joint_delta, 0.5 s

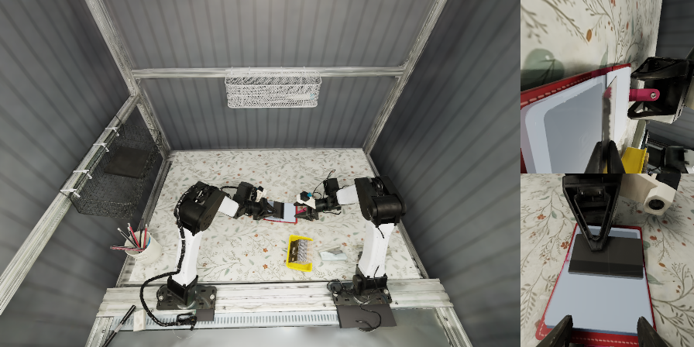R joints 5 118 53 -6 -60 -70, 341 -127 20, 9 88 -48, 100 -8 4, 53. L joints -29 124 57 24 49 -51, 335 -26 20, 4 -89 -45, -4 -45 89, 6. Camera -148 42 876, 64 -1 -77, -2 -100 -1

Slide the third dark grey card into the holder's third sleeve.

R503505495490520514499 L464447548291399578501
